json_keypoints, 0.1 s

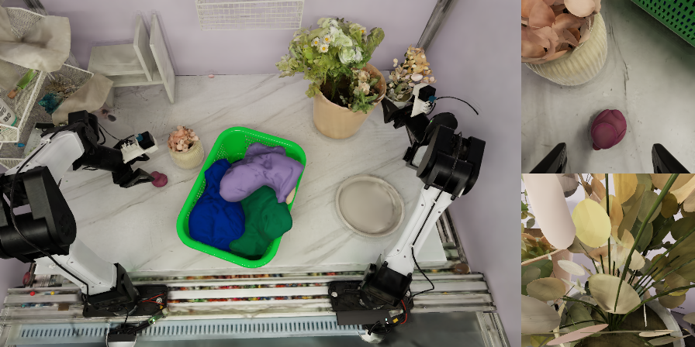R 549 -454 126, 92 38 8, 38 -92 5, 86. L 334 277 93, 20 -55 -81, -94 -34 0, 65. Camera -99 -29 859, 47 -1 -88, -2 -100 0
{"right": {"points": [439.0, -499.8, 116.5, 529.4, -405.0, 123.2, 569.6, -502.9, 128.1]}, "left": {"points": [309.2, 343.4, 189.7, 293.9, 262.9, 92.4, 373.5, 291.8, 92.8]}}

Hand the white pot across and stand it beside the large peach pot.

{"right": {"points": [453.9, -495.5, 85.7, 548.9, -407.2, 91.2, 583.5, -500.0, 92.7]}, "left": {"points": [309.1, 343.4, 189.7, 294.5, 263.1, 92.3, 373.0, 291.6, 92.8]}}
